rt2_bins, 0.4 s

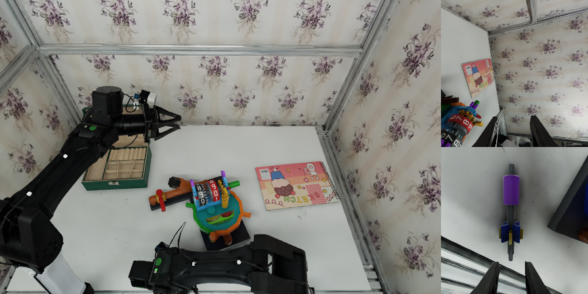R 90 3 52, 27 -18 -94, 68 -66 32, 28. L 423 58 345, 31 -92 -22, -11 -27 96, 34. Camera -113 -62 867, 65 -1 -76, 0 -100 2

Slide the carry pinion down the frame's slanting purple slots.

0 131 126 118 129 128 128 174 99 114 116 145 150 147 254
